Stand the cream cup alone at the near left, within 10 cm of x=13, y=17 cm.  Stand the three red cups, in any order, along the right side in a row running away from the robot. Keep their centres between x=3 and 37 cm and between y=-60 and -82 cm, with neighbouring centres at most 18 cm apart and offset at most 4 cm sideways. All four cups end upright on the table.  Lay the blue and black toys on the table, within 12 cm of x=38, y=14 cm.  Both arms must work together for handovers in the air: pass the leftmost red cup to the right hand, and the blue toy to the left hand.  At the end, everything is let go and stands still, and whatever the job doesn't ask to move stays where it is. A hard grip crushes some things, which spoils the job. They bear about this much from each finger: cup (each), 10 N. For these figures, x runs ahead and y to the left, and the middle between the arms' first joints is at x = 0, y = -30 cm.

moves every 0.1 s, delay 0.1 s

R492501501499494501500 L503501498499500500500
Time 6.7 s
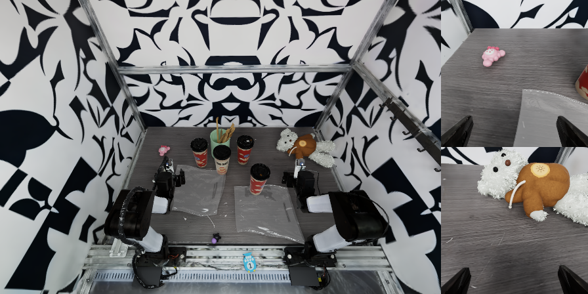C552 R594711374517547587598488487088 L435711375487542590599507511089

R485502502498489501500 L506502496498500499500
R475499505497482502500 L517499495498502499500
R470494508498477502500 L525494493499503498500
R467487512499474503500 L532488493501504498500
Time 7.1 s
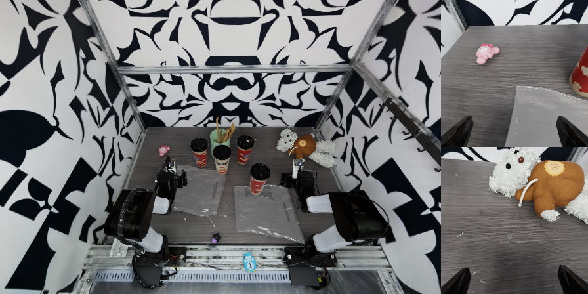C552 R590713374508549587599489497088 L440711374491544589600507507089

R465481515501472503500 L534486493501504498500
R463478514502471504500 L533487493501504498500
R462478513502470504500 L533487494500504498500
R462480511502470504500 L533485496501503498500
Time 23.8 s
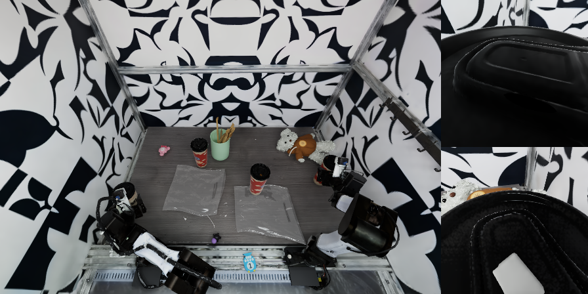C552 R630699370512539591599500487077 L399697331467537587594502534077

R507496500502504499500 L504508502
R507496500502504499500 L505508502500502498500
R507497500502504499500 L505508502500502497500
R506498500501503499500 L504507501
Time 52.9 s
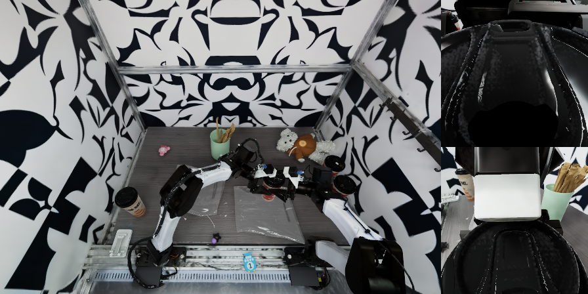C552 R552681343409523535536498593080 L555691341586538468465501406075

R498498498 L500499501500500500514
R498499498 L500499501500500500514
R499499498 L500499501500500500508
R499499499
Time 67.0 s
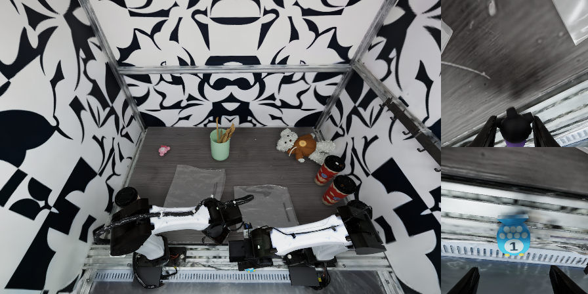C552 R528712274499600495599501516070 L493718297501600499581499442036

R497499505505501500500
R498499506505501500500
R498498506505501500500
R498499506505501500500
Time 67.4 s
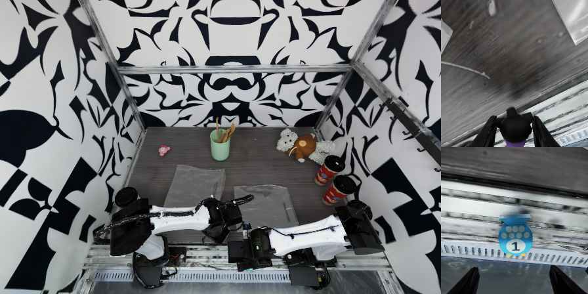C552 R527712274499600495599501515070 L493718297501600499581499442036

R499499505505501500500
R501500504504500500500
R502500503
R502500502
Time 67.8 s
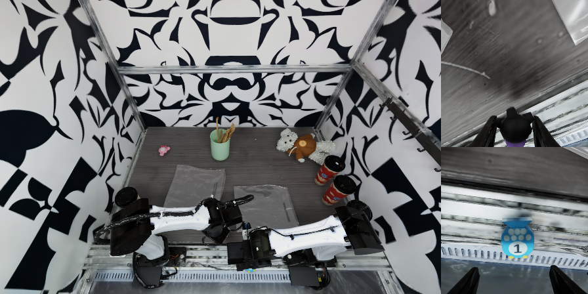C552 R527712275499600499599501515070 L493718297501600499581499442036

R502500501
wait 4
R498503499499499501500 L497500503500502500490
R495505498499497503500 L493500506500504500490
R497514498499497503500 L483501514500505500490
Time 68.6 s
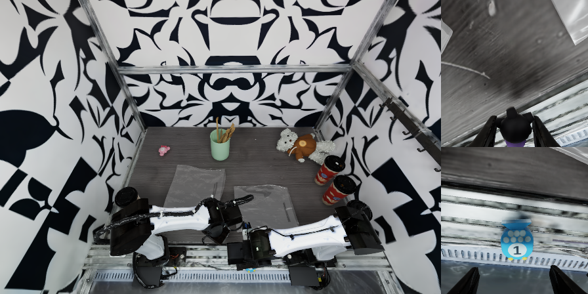C552 R526712275499600500599501515070 L493718298501600499581499441036

R499523498500496502500 L474502520500504501490
R502527498500497500500 L465505523499504503490
R501527498500497499500 L461507523499504504490
R499524499 L459507522498505504490
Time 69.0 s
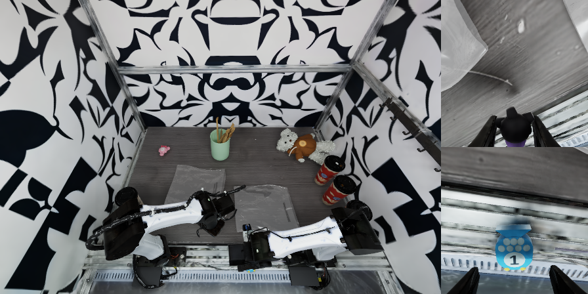C552 R528718275499600500599501516070 L488717306504600501581497441036

R498521499 L458507521498505504490
R497516499 L459506520498506504490
R497513499 L459506519498506504490
R498509499 L460506519498506504490
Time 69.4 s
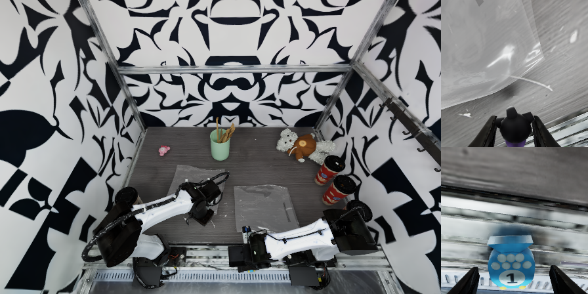C552 R528723275500600500599500517070 L477717316504600502582498442036

R498507499 L460507519497505504490
R499506500499498500482 L461507518497505504490
R500506500500498499482 L462507519497505503490
R501506500500498499475 L463507520497505503490
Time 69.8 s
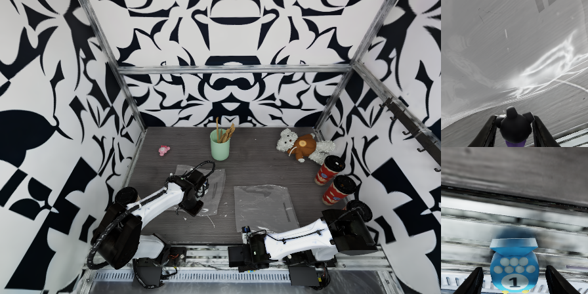C552 R528724275499600500599501517058 L465717325503600503583499444036

R500506500500498499484 L465506522497505503490
R500505500500498500491 L467505525498505502490
R500505500500499500491 L467504526499505502490
R500505500500499500491 L467505526499505501490
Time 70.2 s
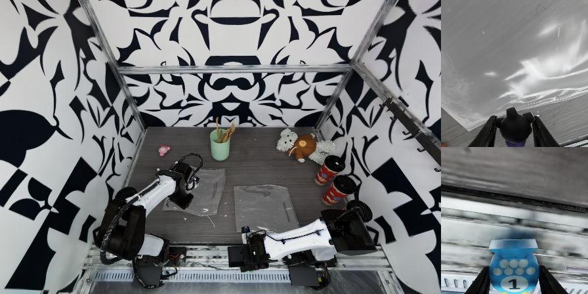C552 R528724275499600500598501518047 L454717333501600501583500444036

R500505500 L467505525498504501490
R501501500 L467505525498504501490
R501497500 L467506525498504501490
R501487500 L467506524498503501490
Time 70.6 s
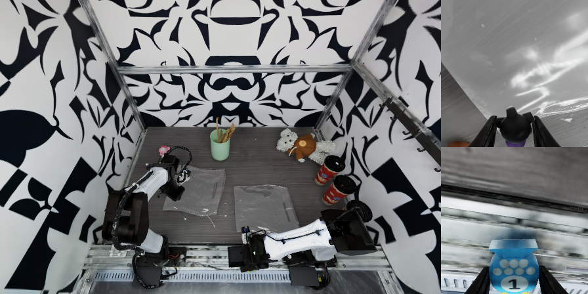C552 R528724275499600500598501518047 L443717342500600501583501445036

R501478500 L467505524498503501490
R501474500 L467505524498503500490
R498473499 L466505523497502500490
R499479499 L469506521497502500490
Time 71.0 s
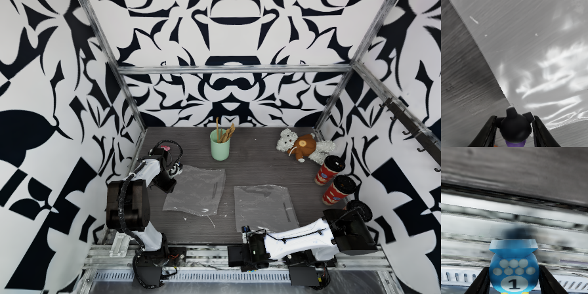C552 R528721275500600500598499518047 L432717351500600503584502445036

R500485500 L472507517497501500490
R500489500 L477509512496501500490
R498489499 L480510509496501499490
R497489499 L484513506496501499490
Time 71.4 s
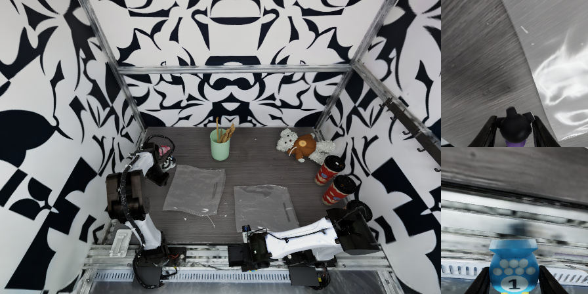C552 R529719275502600500598498518047 L423717360499600504584503446036

R497489499 L487514504496501499490
R497491500 L491516501496501499490
R498494500 L494516501496500499490
R499498500 L496517500497500499490
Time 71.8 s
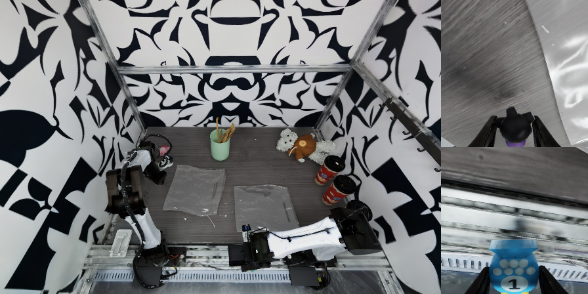C552 R528717275499600500598501519047 L420719362499600503584502446036

L497516500
L497517499
L498518497
L498519495496500499490
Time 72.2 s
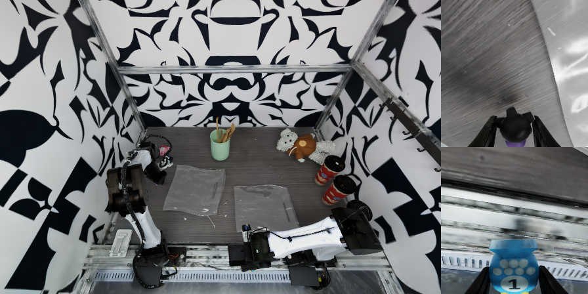C552 R528717275499600500598501519047 L419721363499600503584503446036

L499520493496500499490
L499518491495500499490
L499517490495500499490
L499516490495500499490
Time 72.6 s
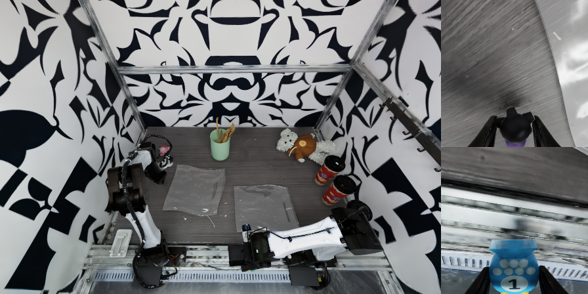C552 R528717275499600500598501519047 L419722364499600504584504446036

L500516490495500499490
L500516489495500499521
L500517489495500498521
L499514490495500499515
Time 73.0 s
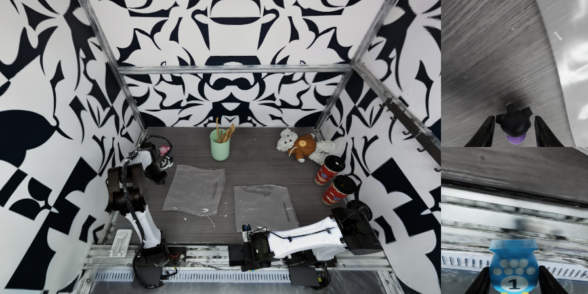C552 R528717275499600500598501519047 L419723363499600503584503446048

L499508495497500499500
L500502499
hold
hold
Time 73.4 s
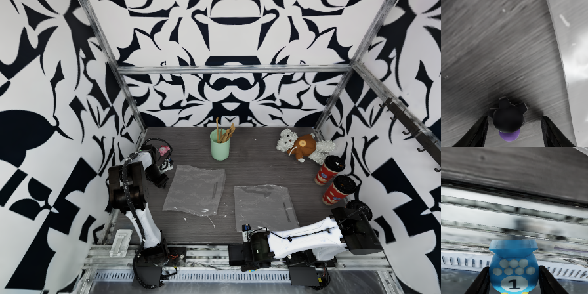C552 R528717275499600500598501519047 L418726361500600500584500446055

R501495500500498500490 L501496496498500499500
R501490501500496500490 L502492493497500499500
R492484506500492507490 L502482495498499499500
R484480511500488514490 L501473500500498500500
R481482518502486520490 L503468510507495500500
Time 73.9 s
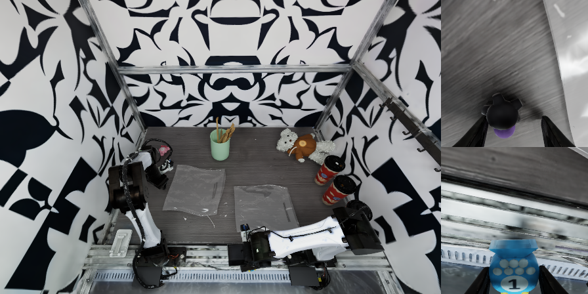C552 R526714275496600500597504523047 L419726359500600496584498446055

R479486522504485523490 L506466518513492500500
R483493523507485523490 L519472512516489496500
R483496524509484523490 L531480506517487492500
R481493524511484524490 L541485497516487486500
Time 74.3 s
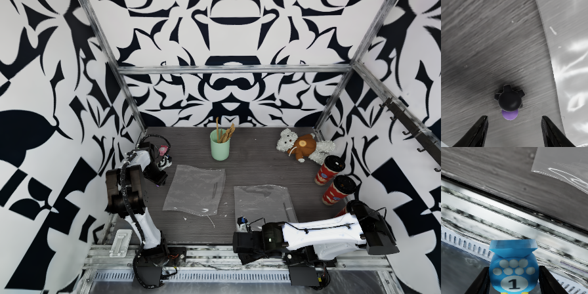C552 R522709281476597501591522536047 L420719362501600505588502452055

R477489525513484525490 L545485495515486483500
R476485524514484526490 L543480499515486480533
R475483524515484526490 L542477501514487478533
R475481523515484526490 L542476502513488477517
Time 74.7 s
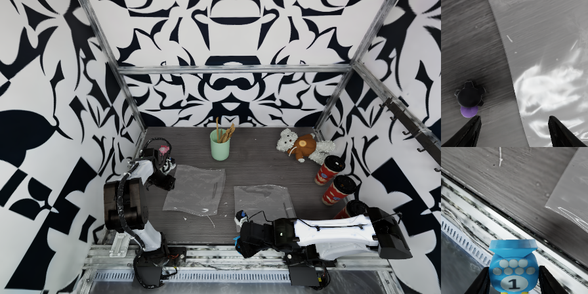C552 R519707288455589507578536551047 L432717356513598515592493462079

R474478521515484526490 L542476500511489476500
R474476520515483526490 L542476499510490474500
R475474519515482526490 L540475499509491474500
R476472518516481527490 L539475499509492473500
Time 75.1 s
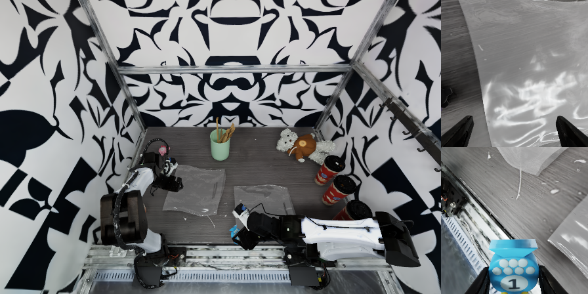C552 R514704296438577512564541565047 L442713354531592525593476472088

R476470517517480527490 L539474499508493473500
R476468516517479527490 L538474498508494472500
R477466515518479528490 L538473498507494472500
R478467515518478528490 L537473498507495472500
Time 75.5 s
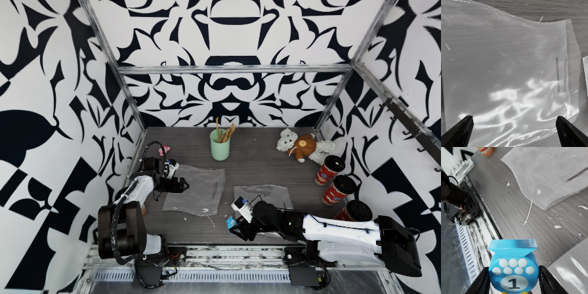C552 R510699304422562512546542578047 L452709351549581532587456478088

R481471513519478526490 L537472498507495472500
R482471513519477526490 L535471497507496471500
R484470512520477527490 L534470496506497471500
R486469512520477527490 L533468496505498471500
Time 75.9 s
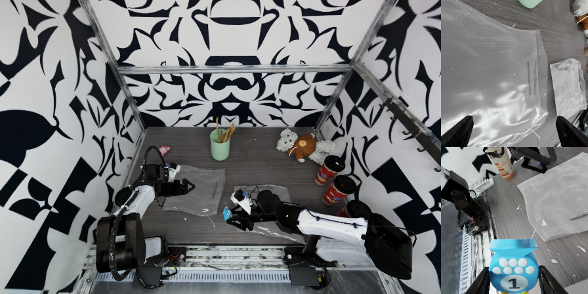C552 R506694312411544507526537589047 L461706347565567537575436483088

R488469510521477526490 L533467496505499471500
R489469510521477525490 L532465494505500471500
R490468511520478525490 L531464493504500471500
R490469513519481523490 L530461492504502471500
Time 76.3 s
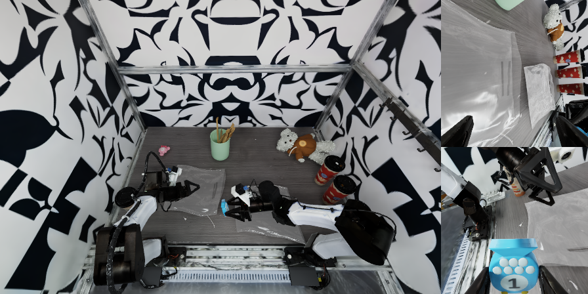C552 R503692319404528497506528596047 L469702344578549540557419487088

R491471513517483521490 L529460490503503472500
R493474510515485518490 L527459488503504473500
R495478508513487515490 L526459486502505475500
R497481505512489513490 L523460485502506477500
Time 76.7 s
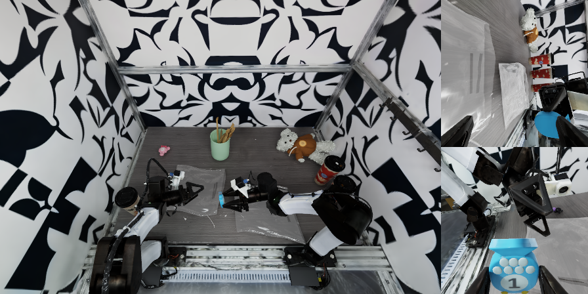C552 R500688326402514489491517598047 L476696339587530539535407491088

R498484503510490511490 L521461485502507479500
R499487502509491510490 L518464484501507481500
R500488502508492509490 L516466484501507483500
R501490501507493507490 L512470486502506487500
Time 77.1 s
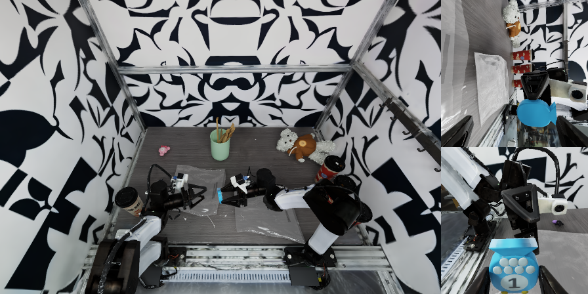C552 R499685328402507483484509598047 L482691334593515534517402496088

R502491500506494506490 L510473488502506489500
R502492500505494506490 L509477489502506491500
R502495500504495505490 L509481488502506492500
R502496500504495505490 L508484488501506493500
